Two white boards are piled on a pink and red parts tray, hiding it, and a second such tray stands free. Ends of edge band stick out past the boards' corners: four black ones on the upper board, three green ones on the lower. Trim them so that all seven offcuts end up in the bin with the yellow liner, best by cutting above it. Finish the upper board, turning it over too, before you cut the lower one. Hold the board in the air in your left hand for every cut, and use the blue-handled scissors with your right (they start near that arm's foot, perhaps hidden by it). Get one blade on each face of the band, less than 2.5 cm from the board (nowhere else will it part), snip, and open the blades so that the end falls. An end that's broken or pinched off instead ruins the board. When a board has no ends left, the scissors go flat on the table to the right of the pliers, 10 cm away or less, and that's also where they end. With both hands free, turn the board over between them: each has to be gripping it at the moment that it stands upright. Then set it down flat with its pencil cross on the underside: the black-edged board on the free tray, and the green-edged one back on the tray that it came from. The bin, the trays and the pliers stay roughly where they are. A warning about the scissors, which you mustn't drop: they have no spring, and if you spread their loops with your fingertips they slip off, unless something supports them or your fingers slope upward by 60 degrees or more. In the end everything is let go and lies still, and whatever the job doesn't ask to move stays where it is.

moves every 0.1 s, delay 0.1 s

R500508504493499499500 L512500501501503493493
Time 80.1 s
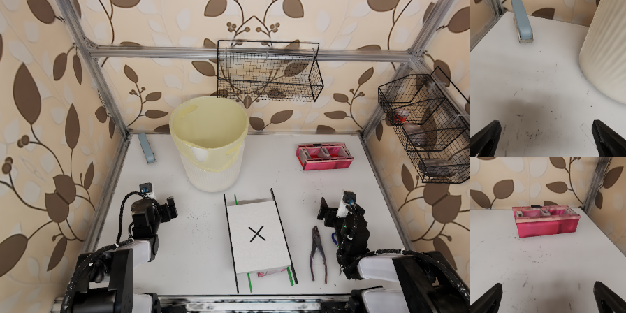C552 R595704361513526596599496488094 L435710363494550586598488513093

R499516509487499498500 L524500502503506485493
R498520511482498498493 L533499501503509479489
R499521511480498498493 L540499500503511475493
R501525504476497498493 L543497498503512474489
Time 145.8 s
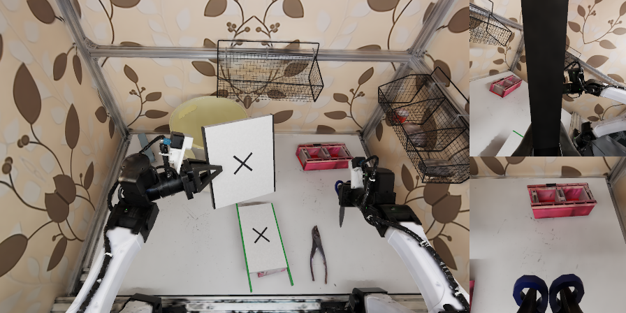C552 R593684361496570571600503502022 L494631344593502537534454418016

R509539482480503499500 L510497475499510501490
R508533486483502499500 L509497477499509501490
R506536485481502499500 L510497476499510501490
R505538484480502500500 L510497475499511501490
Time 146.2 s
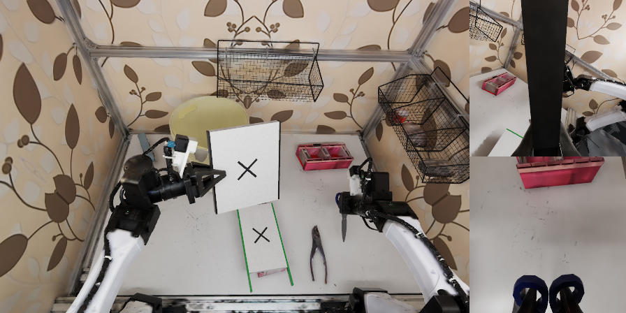C552 R596694355498582557600503499022 L496631340595502532530454416016

R504532488483502500500 L508497477499510501490
R504534488482502500500 L508497476499510501490
R502536489481502500500 L508496474499511501490
R501531492484502500500 L507496476499510501490
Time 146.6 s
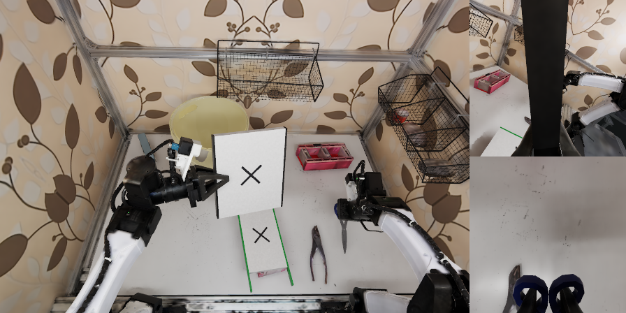C552 R597705350499592539600503496022 L498631337596503527526454415016

R502532490482502500500 L508496475499511501490
R502531489482502500500 L508497474498511501490
R502526491485502500500 L507498476498510500490
R502523490485502500500 L506498475498510500490
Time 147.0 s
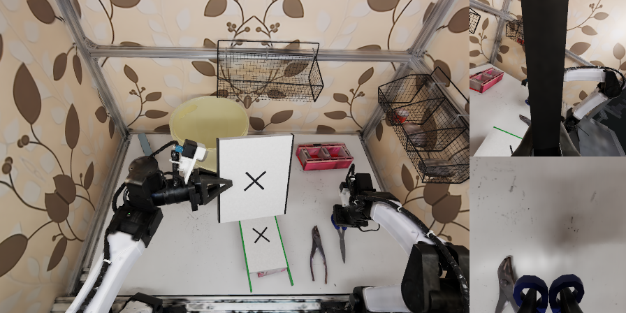C552 R597718344498599517600503494022 L501631333598504521520454413016

R502519491487502499500 L505498477498509500490
R501520491487501499500 L505500478498509501490
R501518491487501499500 L505501479497509501490
R502515495492500499500 L505502478496509501490
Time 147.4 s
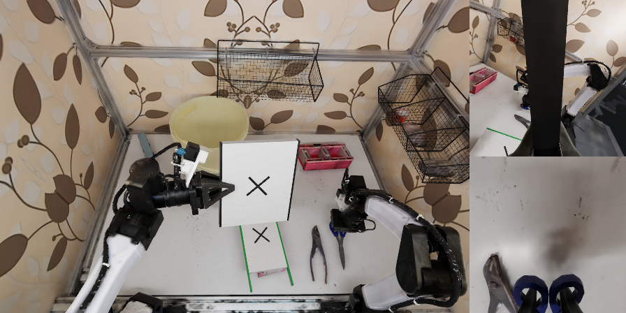C552 R597723341498600506600503492022 L502630330598503517517455412016

R502512499495500499500 L505501477497510501490
R502510501 L505501476497510501490
R502509501 L504501478497509501490
R502511501 L502501482497508501490
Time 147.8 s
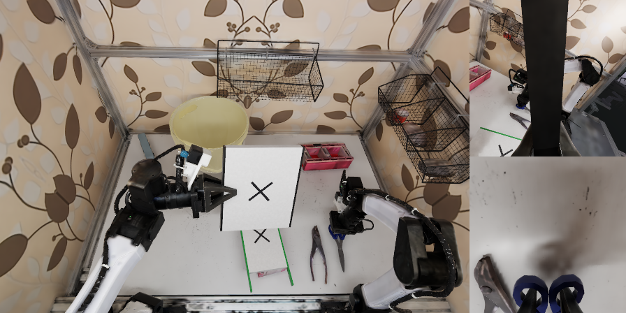C552 R597725340498600502600502492022 L503630328599504513513455412016

R502513500 L501500485497506501490
R502516499 L501500486497506501490
R502515498 L501500487497505501490
R502511498 L501499487497505500490
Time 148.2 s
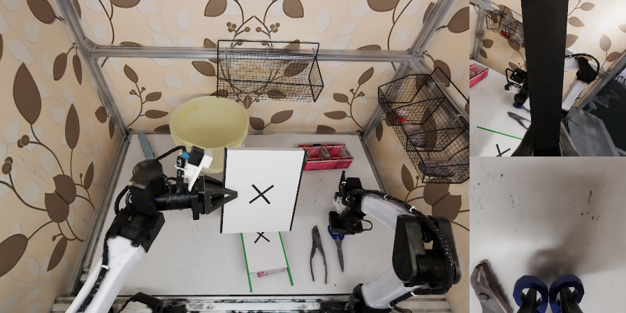C552 R597727341498600502600502492022 L504631326599504511512454412016

R502508499 L501499488498505500490
R502507498 L500499491499504500490
R502507498 L500500495
R502507497
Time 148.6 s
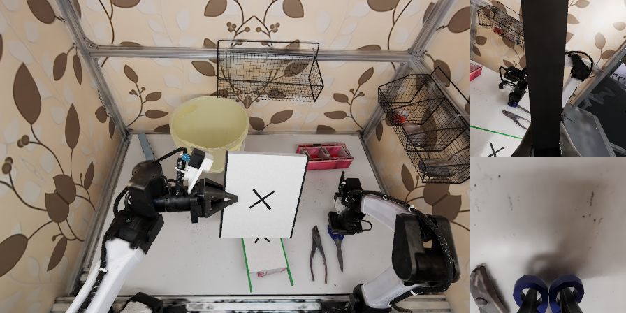C552 R597728341498600502600502492022 L504630323600504507508453412016

R501506497
R501504498
hold
hold
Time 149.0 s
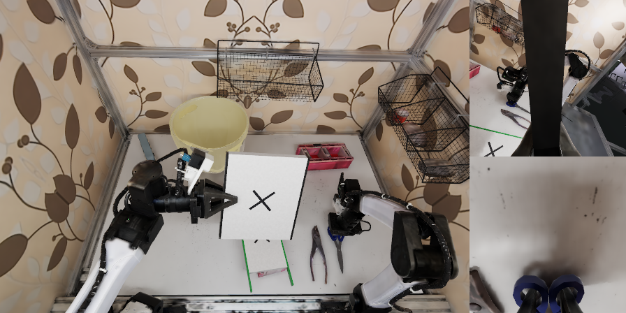C552 R597730341499600500600501492022 L504630323600505506508453412016

hold
hold
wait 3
R500500500500500500514
R500500500500500500506
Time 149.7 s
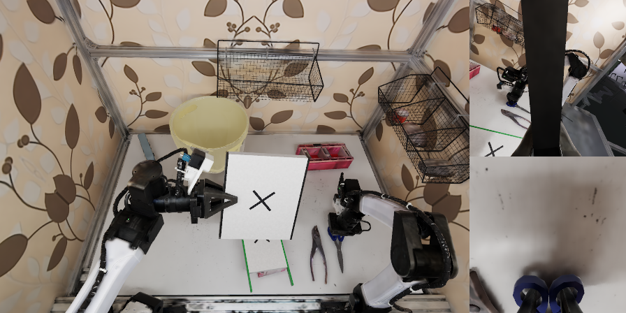C552 R597730341499600500600501492024 L504630323600505506508453412016

R500500500500500500506
hold
hold
hold
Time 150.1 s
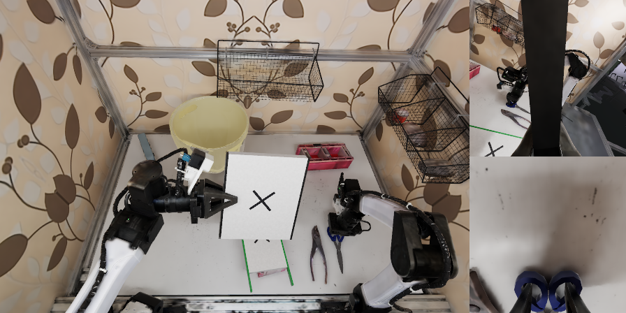C552 R597730341499600500600501492032 L504630323600505506508453412016

R498476501501499501500
R497452503
R487438508508494505500
R477435511514489509500
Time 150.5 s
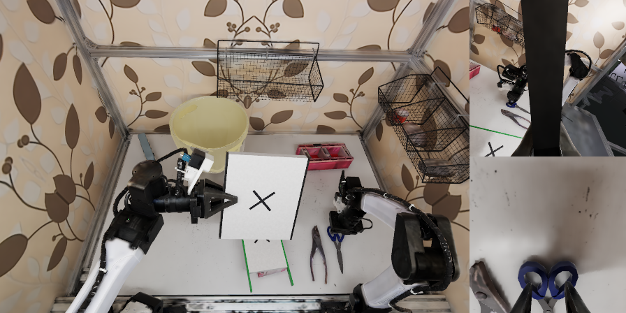C552 R597724342499600501600501492032 L504630323600505506508453412016

R468447504515484511500
R463456502514481513500
R462460503515480513500
R463458506517480514500
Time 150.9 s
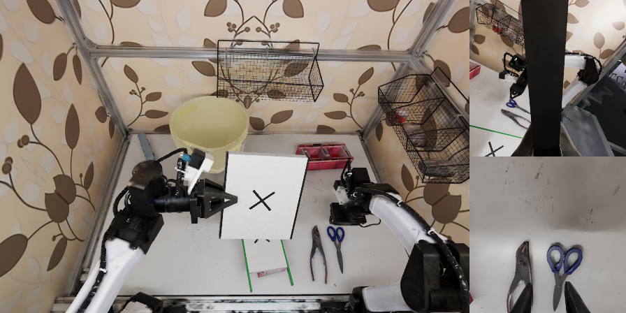C552 R590709343490598515599510505032 L504630323600505507508453412016

R463456506519480514505
R463455506520479514505
R462454504521479513500
R462453503522479513500
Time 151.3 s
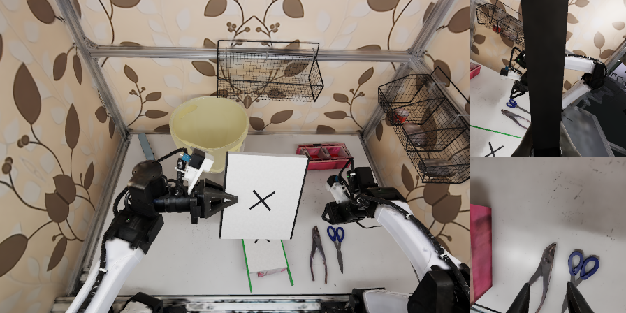C552 R580698343474592527594519527036 L504630323600505507508453412016

R462451503524479514500
R462449503525480515500
R462449503525482517505
R461449503524483518505
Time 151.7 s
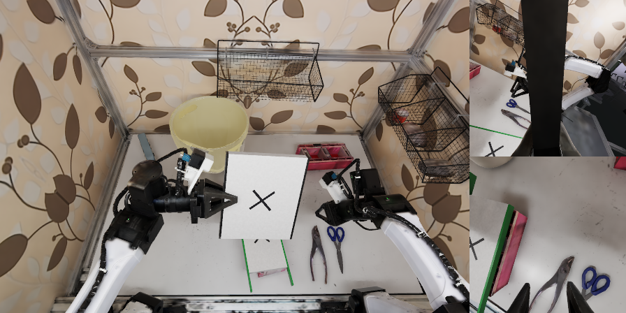C552 R572688343460584537587522545037 L504630323600505507508453412016

R462449504524485520500
R462449504523486522500
R464448504522488524500
R465445504520490526500
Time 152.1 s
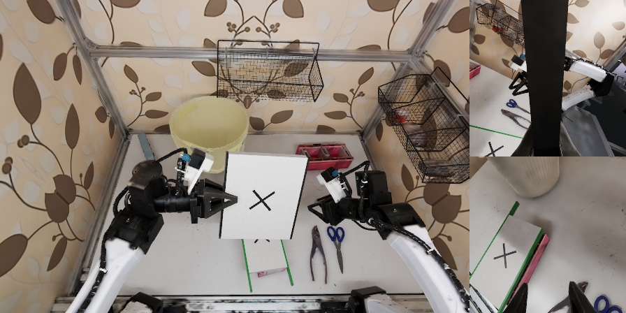C552 R563677343442568546577525559041 L504630323600505507508453412016

R467443503519490528500
R468442502517490529500
R471441500515490530505
R473440497514489531505
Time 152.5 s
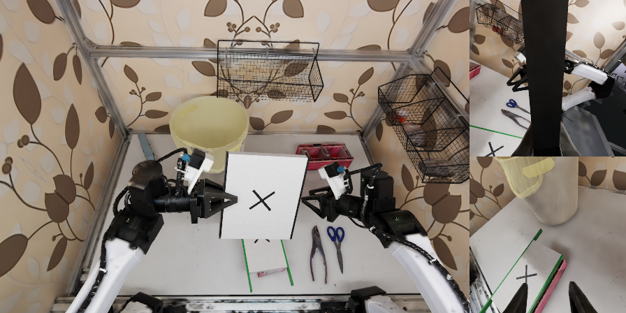C552 R555666344426546550566534567042 L504630323600505507508453412016

R476439492513487531500
R479439487512486530500
R482439480511483529500
R484440473511480527500
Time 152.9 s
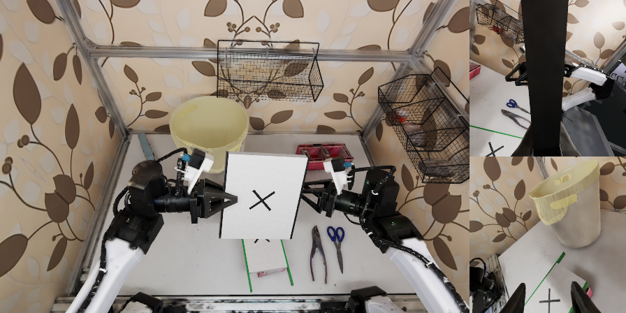C552 R549655344413522545550546573045 L504630323600505507508453412016

R487445464510477524500
R490449457510475521500
R494457449510473516506
R496464445510473511506
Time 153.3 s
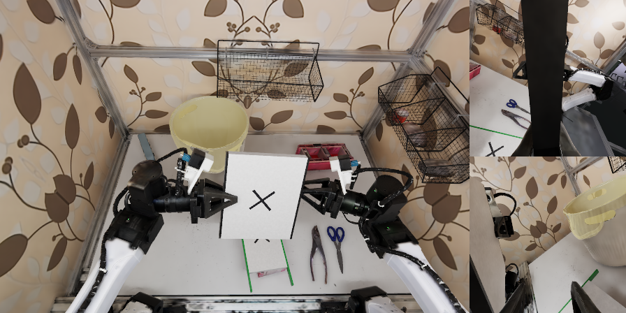C552 R544644335403497526520554582048 L504630323600505507508453412016

R499471453510478507500
R492477465509483504500
R485482477508487502500
R487487486506492501500
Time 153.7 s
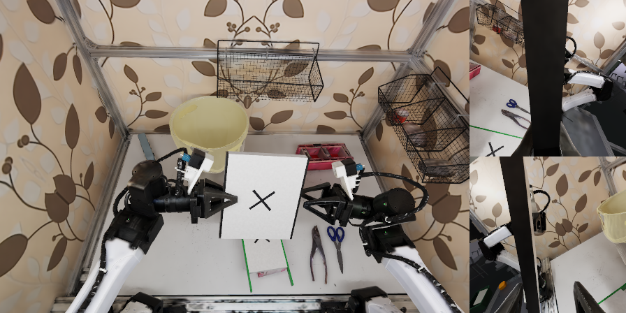C552 R543639326401491509503552585051 L504630323600505507508453412016

R486487490506494501500
R488485493507496501500
R486484495507496502500
R491486497506498502500
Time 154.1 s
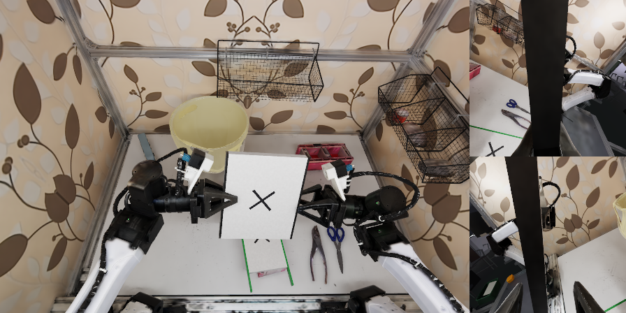C552 R538639323400491500495552585051 L504630323600505507508453412016

R493487499506499502496
R493485498507500502500
R491484497507499502500
R491485497507499502500
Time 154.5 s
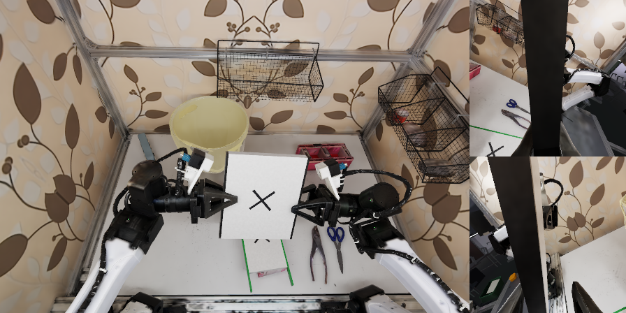C552 R535639323400491497493553585047 L504630323600505507508453412016

R492486498507499502500
R494486499506500502500
R497486499506500502500
R499486498506501502500
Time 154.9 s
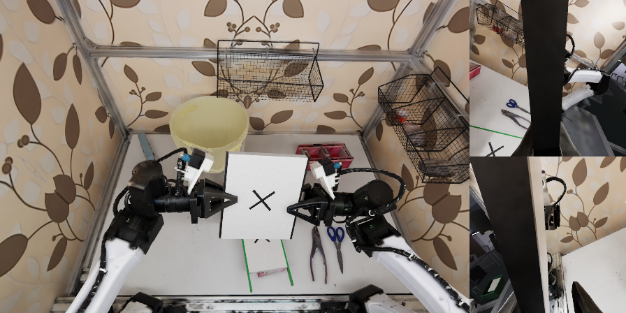C552 R533639323400491495491553585048 L504630323600505507508453412016

R500486498506501502500
R500486498506501502500
R500486497507500502500
R500488497506500502500
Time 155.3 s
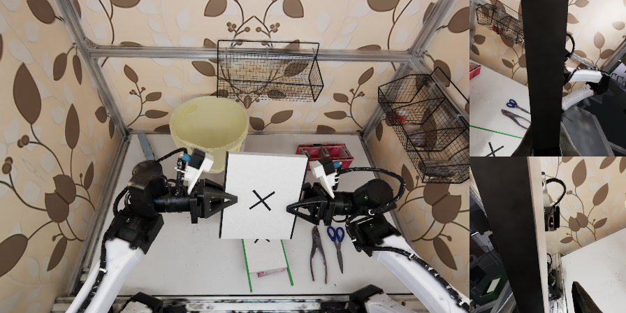C552 R533638324400491496492552585048 L504630323600505507508453412016

R500492497504500502500
R500495498
R501496498
R501497498
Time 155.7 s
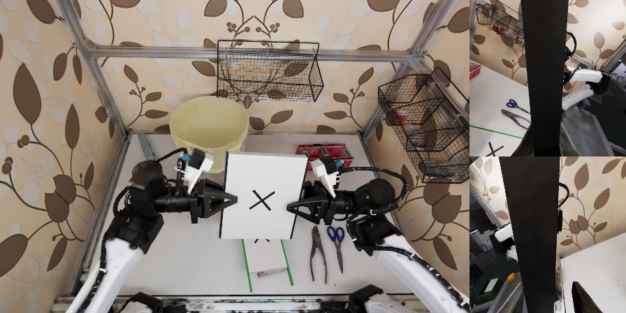C552 R532636323401490495491549587047 L504630323600505507508453412016

R501498499
hold
hold
R500502501
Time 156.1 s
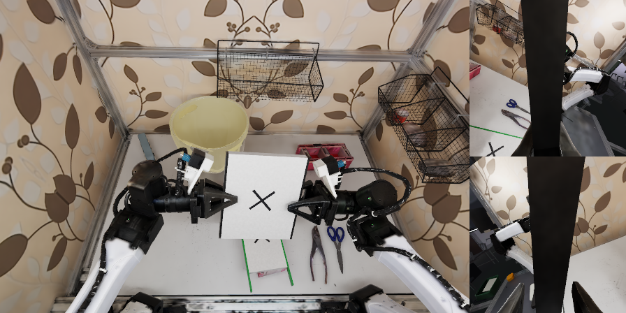C552 R533635323401489495491546588047 L504630323600505507508453412016

R500502501
R500502501
R500502501
R500502501
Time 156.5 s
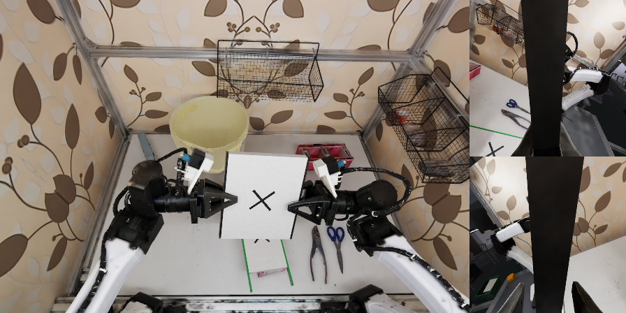C552 R533635323401489495491547588047 L504630323600505507508453412016

R499502500
R499502500
R501503501499500499474
R503503502499500499474
R502503501499500499465
R502503500499500499478
